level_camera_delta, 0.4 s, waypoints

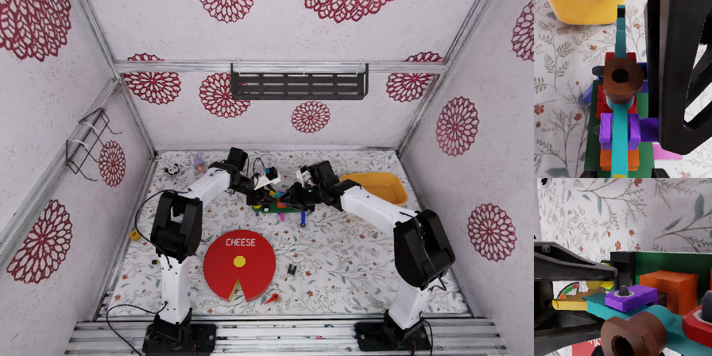R 67 745 513, -69 67 27, 70 72 0, 23. L 23 758 541, 82 57 1, 3 -2 -100, 32. Camera 885, 0 77 64, 100 0 0

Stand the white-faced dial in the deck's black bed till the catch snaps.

R500500500500500500499 L501493503502500499501
